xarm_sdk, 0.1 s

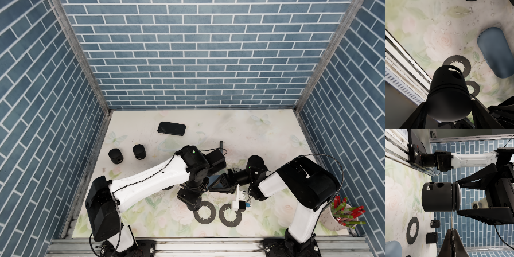R 185 -12 150, -32 95 0, 1 1 100, 2. L 145 59 175, 0 1 -100, 85 -52 -1, 56. Camera -130 62 889, 64 0 -77, -1 -100 0
right.set_servo_cartesian([184.6, -11.8, 150.4, 90.1, -0.5, -161.3])
right.set_gripper_position(18)
left.set_servo_cartesian([144.8, 59.2, 175.2, -179.5, -0.4, 58.6])
left.set_gripper_position(520)

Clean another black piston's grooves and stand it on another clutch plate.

right.set_servo_cartesian([196.3, -29.7, 152.1, 90.2, -0.5, -163.3])
right.set_gripper_position(0)
left.set_servo_cartesian([143.7, 58.0, 175.1, -179.3, 0.0, 51.1])
left.set_gripper_position(146)
